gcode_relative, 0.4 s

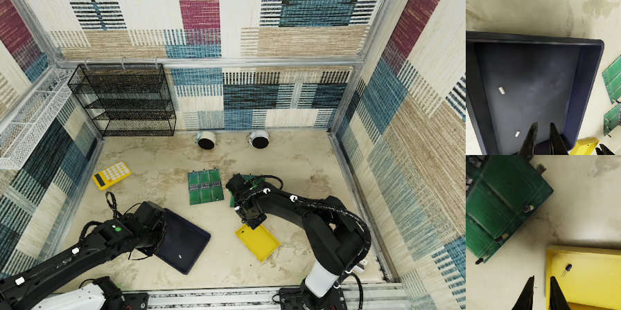R 262 -123 45, 20 2 -98, -77 -62 -17, 16. L 193 172 74, 37 -18 -91, 80 -44 41, 13. Camera -127 -61 884, 63 -1 -77, -3 -100 -1

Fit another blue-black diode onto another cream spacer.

T1 G91 G1 X-8.2 Y-9.0 Z-4.5 A0.8 B4.5 C-7.7 S16.3
T2 G91 G1 X-2.9 Y6.7 Z-4.6 A0.5 B5.0 C5.2 S11.4
